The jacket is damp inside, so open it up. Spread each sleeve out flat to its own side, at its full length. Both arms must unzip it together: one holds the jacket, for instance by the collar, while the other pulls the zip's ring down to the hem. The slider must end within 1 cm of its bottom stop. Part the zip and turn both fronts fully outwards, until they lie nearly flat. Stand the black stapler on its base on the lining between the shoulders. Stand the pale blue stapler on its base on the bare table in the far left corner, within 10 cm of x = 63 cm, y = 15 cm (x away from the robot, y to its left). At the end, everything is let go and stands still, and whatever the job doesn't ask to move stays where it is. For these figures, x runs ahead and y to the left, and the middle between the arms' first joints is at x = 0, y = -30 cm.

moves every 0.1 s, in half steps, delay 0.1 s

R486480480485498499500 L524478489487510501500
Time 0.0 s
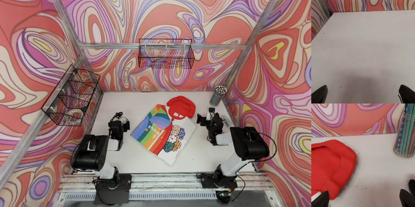C550 R592697387500530595600504499092 L434702376482543588598512515092

R472458459469496497500 L549458477477520500500
R458434441456494495500 L568434470468528501500
R457430437449494496500 L577432467462534502500
R462462427436496494500 L577460454448536505500
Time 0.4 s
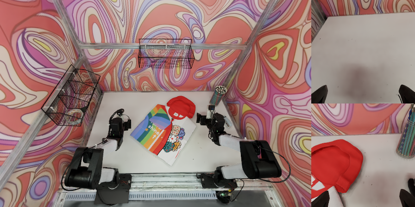C550 R587685383496537593600503503092 L441691375489547588599512506092

R467496412423498493500 L575482439438536506500
R468502403417498491500 L576484435436536507500
R470486398422498491500 L574472431440536506500
R472470397428498491500 L572464430443536507500
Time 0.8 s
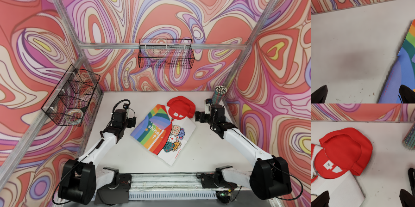C550 R579676375493561579600502507092 L453681371503564577598513486092

R473466395430500490500 L572462430445536506500
R473468395428500491500 L570466431443536507500
R474470392427500489500 L569468429443536507500
R492488411445502491500 L553476435451530506500
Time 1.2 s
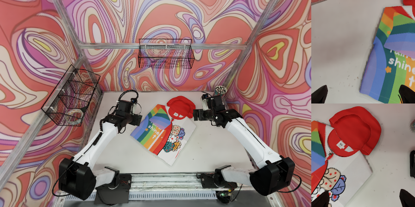C550 R572666367492578562599501511092 L464671367513577563594510468092

R506502431461504493500 L536486442461522504500
R515514449474504495500 L521496449467516504500
R510506469486504497500 L517496459474512504500
R504498483493502498500 L517490470482512503500
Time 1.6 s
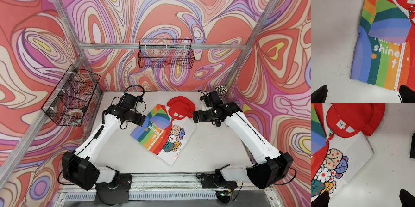C550 R570665358496590543599500511092 L471666361518588544589504456092

R503494490 L516488475485510501500
R502492495 L515488477487510501500
R499492498 L516486481487510501500
R500498500 L515488484489510500500
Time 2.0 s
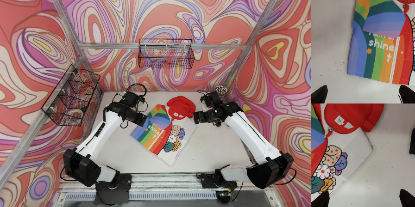C550 R571664356496591541600500510092 L473665359519590539588502452092

L512490487492508501500
L508494486494506500500
L507496489496504500500
L505494492
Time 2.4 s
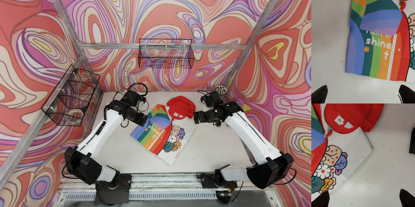C550 R571664356496591541600500510092 L474664358519591536587501450092

L506494493
L506494493
L504494494
L503498497
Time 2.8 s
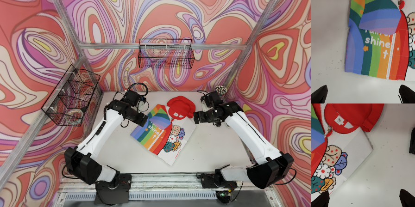C550 R571664356496591541600500510092 L475664357520592535586500450092

hold
hold
hold
hold
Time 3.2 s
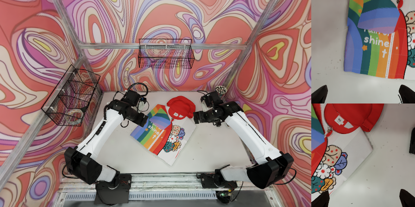C550 R571664356496591541600500510092 L475664357520592534586500449092

hold
R524512512496498500493 L514506497507504495492
R548526525491496499493 L529514493514508491492
R568536534487494499500 L541522491520510484495
R550530524487492501500 L532512494518508487500
R543528522487486501493 L533504502523506483490
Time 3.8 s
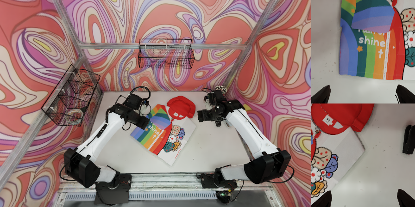C550 R580668360500593537600498506086 L479668354524591535583499444084

R543528524488484502493 L539502507526506479491
R555530533486486503500 L545514500528508479495
R546522525490488502500 L537504503523504481500
R541520525490486502493 L540500509524504478491
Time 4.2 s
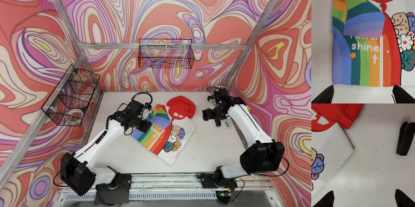C550 R589674364500596529600498508080 L484671352532586541580499439075

R546520525491486504493 L542500510528504477491
R557526532488486502500 L546510502528506477495
R546524521488490502500 L536502504524504478500
R544526520486488503493 L538494509526502477490
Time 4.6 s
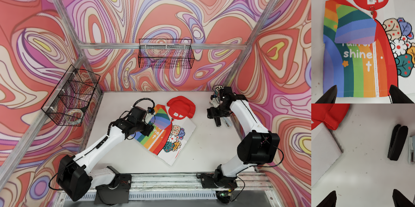C550 R599678370500597524599497511073 L490675351540580546576499435067

R546526521486486503493 L540494510527504475490
R559530525484486504500 L548502503529506474495
R547528512484490504500 L534498506524502478500
R545528511482490504492 L537492507527502475491
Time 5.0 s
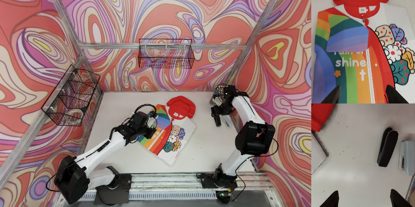C550 R608683376501598519599496514067 L495679350548573550573499431057

R546526515482488504492 L540488509529502474491
R557532521482488504500 L544496505531506473495
R546530508482492504500 L533490509526502477500
R548532501481492505493 L520480514521498481500
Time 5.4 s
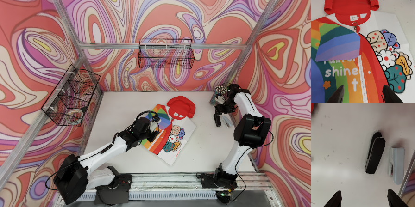C550 R617687381501599514598497518060 L501682348556564553569500427049

R549530505480490503493 L509474518516494485500
R558532512480490503500 L503482514511494489500
R548532503480492503500 L499490509508494493500
R542530493478494504493 L496496506506494493500
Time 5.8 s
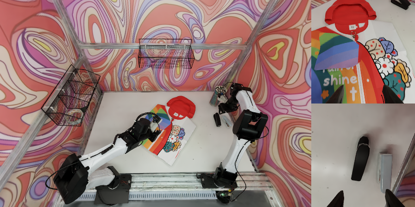C550 R625691386501600509598497520053 L504680349559559556568501427049

R533524490480494503493 L497496503504496494500
R529518491482494503500 L497494503
R523520487482494504500 L499490503
R519520482482494504500 L499492503
